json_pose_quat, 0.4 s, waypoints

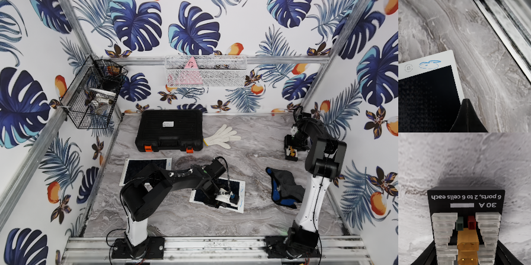R 474 -447 18, 13 -4 -99, -24 -97 1, 61. L 158 -44 44, -30 -53 -80, -88 48 2, 0. Camera -121 60 897, 63 0 -77, 0 -100 -1
{"right": {"position": [0.474, -0.447, 0.018], "rotation": [0.014, 0.990, -0.120, 0.066], "gripper": 0.061}, "left": {"position": [0.158, -0.044, 0.044], "rotation": [0.279, 0.486, -0.813, 0.156], "gripper": 0.000}}

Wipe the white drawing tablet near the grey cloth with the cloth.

{"right": {"position": [0.478, -0.450, 0.018], "rotation": [0.012, 0.990, -0.120, 0.075], "gripper": 0.089}}
